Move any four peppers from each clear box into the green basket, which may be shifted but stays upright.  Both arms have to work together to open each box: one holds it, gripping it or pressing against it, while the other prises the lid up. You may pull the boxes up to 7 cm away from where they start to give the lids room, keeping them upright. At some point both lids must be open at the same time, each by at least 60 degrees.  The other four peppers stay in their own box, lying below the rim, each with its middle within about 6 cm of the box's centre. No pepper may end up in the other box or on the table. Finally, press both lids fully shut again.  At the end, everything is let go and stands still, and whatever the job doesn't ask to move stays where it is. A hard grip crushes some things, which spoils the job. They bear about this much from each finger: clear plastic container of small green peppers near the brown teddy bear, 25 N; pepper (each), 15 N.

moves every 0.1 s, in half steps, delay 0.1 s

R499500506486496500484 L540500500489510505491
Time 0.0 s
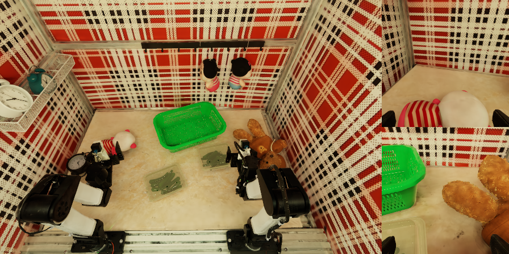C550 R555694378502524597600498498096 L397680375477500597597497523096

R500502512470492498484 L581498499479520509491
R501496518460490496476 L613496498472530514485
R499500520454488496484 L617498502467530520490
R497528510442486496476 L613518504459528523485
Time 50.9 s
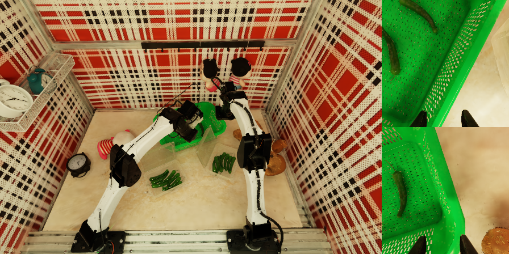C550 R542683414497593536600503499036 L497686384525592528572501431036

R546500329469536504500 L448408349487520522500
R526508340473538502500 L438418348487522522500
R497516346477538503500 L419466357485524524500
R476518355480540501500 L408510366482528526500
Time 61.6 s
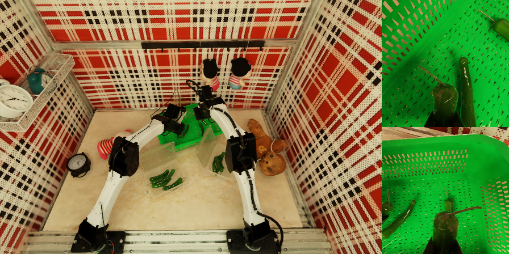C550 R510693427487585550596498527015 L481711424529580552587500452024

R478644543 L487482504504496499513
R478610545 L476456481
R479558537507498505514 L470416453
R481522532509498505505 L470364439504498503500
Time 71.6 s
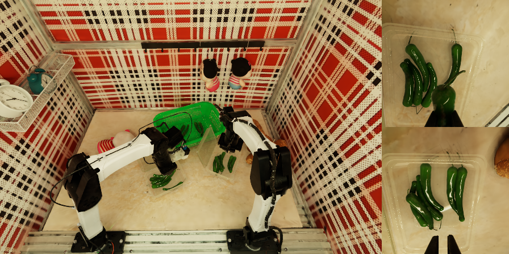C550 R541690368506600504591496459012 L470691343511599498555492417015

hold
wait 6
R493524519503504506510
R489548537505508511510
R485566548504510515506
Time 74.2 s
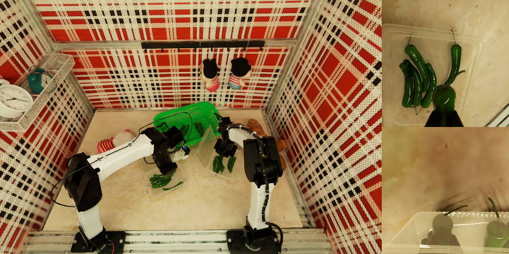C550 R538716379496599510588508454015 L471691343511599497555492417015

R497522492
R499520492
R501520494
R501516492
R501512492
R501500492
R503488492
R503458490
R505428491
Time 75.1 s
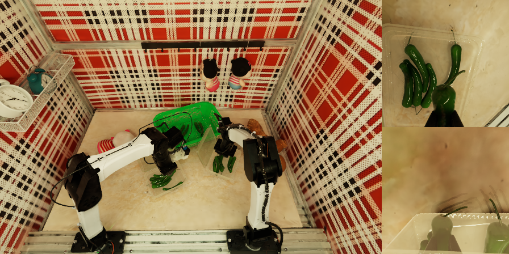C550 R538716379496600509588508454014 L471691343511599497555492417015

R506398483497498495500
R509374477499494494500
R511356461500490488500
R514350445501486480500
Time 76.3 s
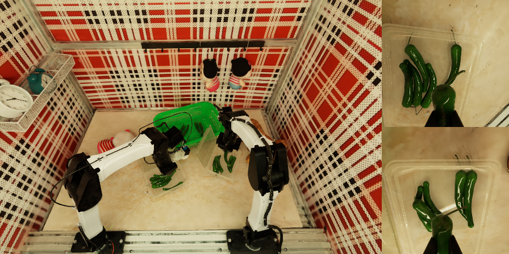C550 R539693371503600503591498458014 L471691343511599497555492417015

R500482502
R500492502
hold
hold
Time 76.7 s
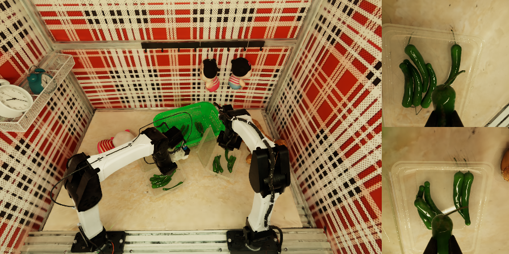C550 R540690371504600505591498459014 L471691343511599497555492417015

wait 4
R508486517514492498500 L526474528511490491500
R515470536529484496500 L555448558522480485500
R523454550541478494500 L578424581534472476500
R530448559548474490500 L584416590538466475500
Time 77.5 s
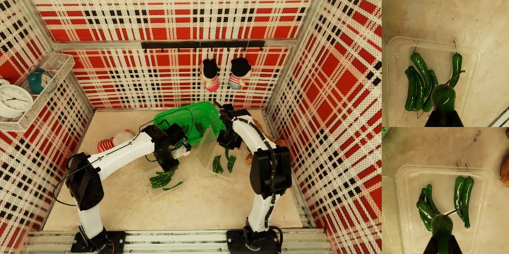C550 R540687374504599515594501465014 L477686350517598506560494420015

R533450565548472489500 L583418588538464475500
R537452570550472489500 L584420590538462477500
R534454573550472489500 L580424596538462477500
R532450575552470489500 L573424601540462475500
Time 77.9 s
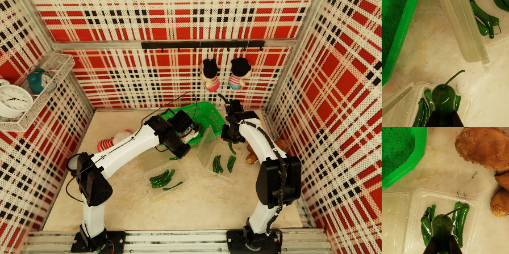C550 R545679381505593537598504479014 L491673363528592526571498430015

R525446578554470489500 L547442612535466479500
R517446579556468490500 L528458621531470480500
R496448586551468493500 L495486635524478485500
R477448596547466494500 L465508649519484491500
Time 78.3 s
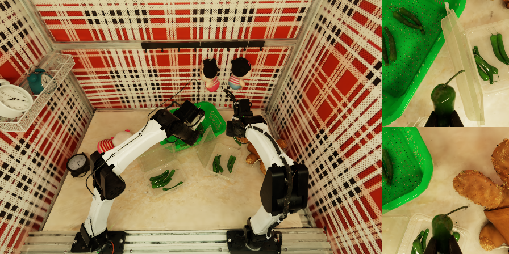C550 R549673390504582557600500493014 L498668378532585542580499440015

R444452611538468499500 L444526654515490494500
R420462624528468502500 L445532648515496494500
R394476635520470503500 L455550623515502492500
R377488626514468504500 L463564604515504492500
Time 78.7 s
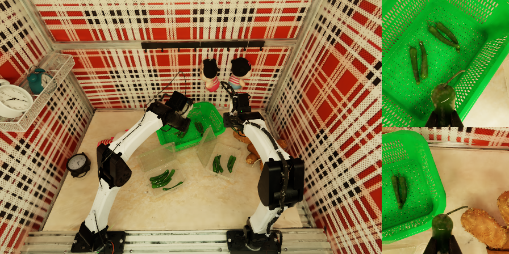C550 R540667406496573568600498507014 L485677402529583547585500448015

R379512612508470503500 L478586584515502492500
R389532604502472502500 L491602580515502492500
R419580578488478500500 L514618577515502492500
R442620557478484499500 L529622579515502494500
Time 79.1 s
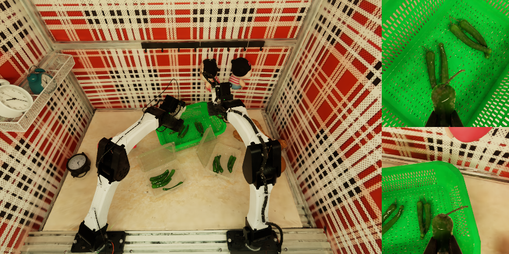C550 R522668424486570570598498521014 L480695412529583548586500449015

R465654537474488496500 L536602572515502494500
R475666533474492496500 L536580564515502494500
R476662545484494500500 L529524551517502492500
R471650561494494503500 L523486540517502492500
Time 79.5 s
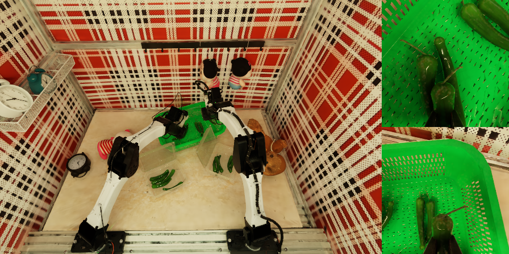C550 R520692428488581558597497524014 L483714419529583548586500448014

R471618563501494504500 L515480524513502494523
R472588559507496507500 L512480518511502495523
R476546543509496507500 L500446500508502497513
R479516531511496508500 L488412482508502497500
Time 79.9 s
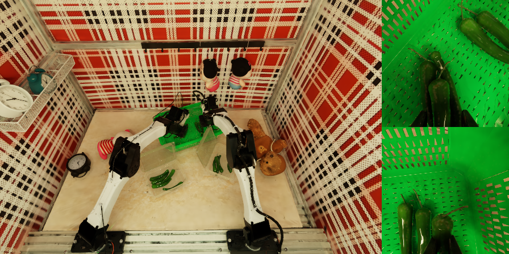C550 R518709434488583555597497525014 L484713420530581550586500448036

R483496520509496507523 L482372455506504499500
R486490512507496507523 L481330437508504499500
R493454491505496507513 L497312419508512501500
R498416471505496507500 L510326396501518508500
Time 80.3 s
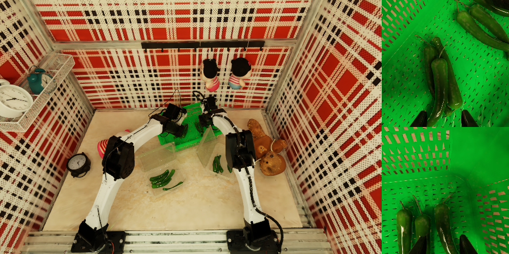C550 R518708434487582556597497525036 L480698412530582549585500448036

R507372452503500506500 L520366370492526515500
R512338443501504506500 L523398352483528522500
R524348431493516507500 L503406345480528526500
R538378416479526507500 L485396346482526526500
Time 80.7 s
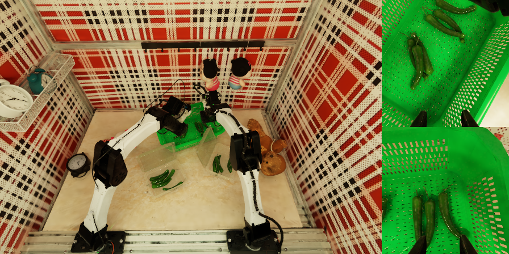C550 R519687427487581557597498525036 L486682392529588538577502436036

R559422393469536508500 L465394346485526524500
R576452375461542507500 L453396342485528524500
R589470357457544504500 L443440347484530526500
R601472355457546504500 L436480354482532526500
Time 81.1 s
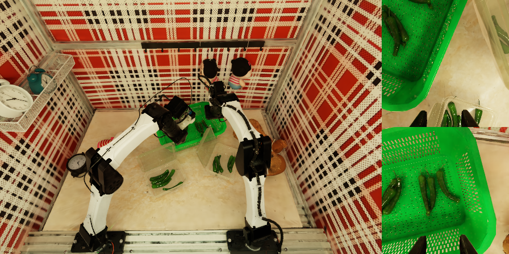C550 R527673410493588546599503510036 L483669370524594525567503426036

R595492352457548504500 L429542371482530528500
R582510348457550504500 L431578389482530526500
R553552352457550504500 L443588413487528518500
R529580361459550504500 L459582434492528511500
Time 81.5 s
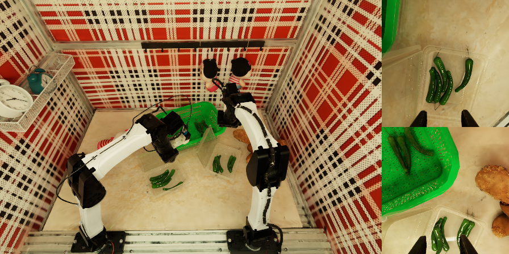C550 R539671386501596528599503488036 L469682349509599507556501417036

R512596383463546505500 L476558454499524504500
R501596403469544504500 L485540466502522500500
R494578430479536503500 L497514481505516495500
R489562448488532502500 L503498492507510493500
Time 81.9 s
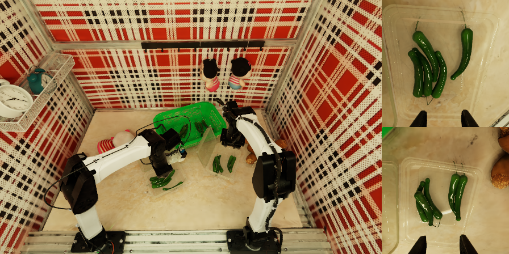C550 R541686367504600506595498469036 L464693342504600501548499412036

R493534475497524504500 L506486499507508493500
R497516494502516502500 L506482499507506493500
R497504504504510503500 L503482494507504495500
R497504504504508503500 L501482494505504495500
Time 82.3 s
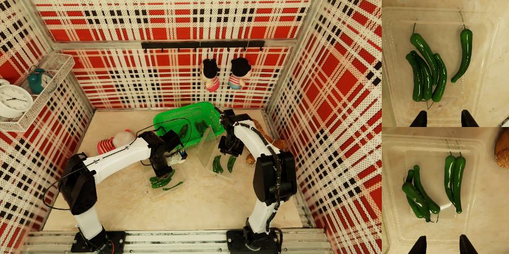C550 R541690364505600504592497462036 L465694342505600502547500412036

R498504500502506502500 L501482492505504497500
R498504498502506502500 L501484494505504497500
R498504498 L501492496
R498504498
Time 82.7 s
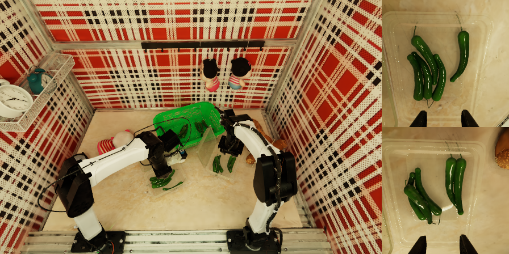C550 R541690364504600505591498460036 L465691342507600505545501411036

hold
hold
hold
hold
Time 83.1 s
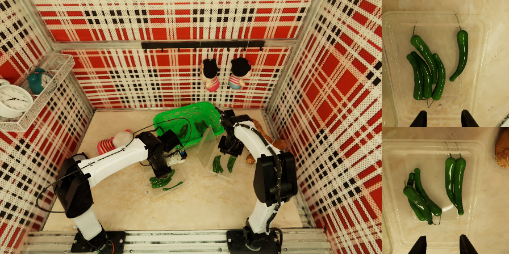C550 R540690364504600505591498459036 L465691342507600504545501411036

hold
R509526507498496502495 L507512511506486503500
R518554517496492501495 L513524520514472504500
R518550515496492501495 L512522518514474504500
R520564519496490499495 L517530527515466506495
R517576521496490499495 L517532535519460507495
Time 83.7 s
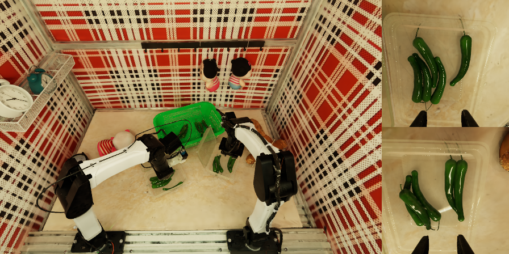C550 R542695365503600505592500460028 L467693342506599510552505415035

R516588518496490499495 L521542539523452509495
R516590518496492499495 L523546541525450510495
R510580517498492500495 L519548541525448510495
R508572517500494500495 L516546545527446510495
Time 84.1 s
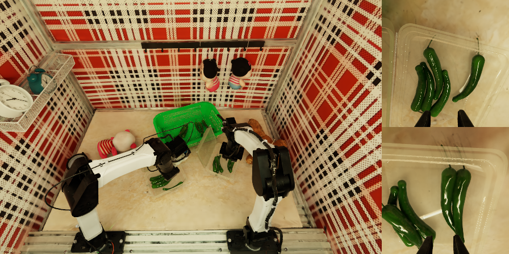C550 R544707366503600503593499463022 L471698346499598520567515428027

R504564515500496500495 L512552544525450508495
R507558511 L510556544525454506500
R507554509 L500566540520466503500
R507552505 L489580535514478502500
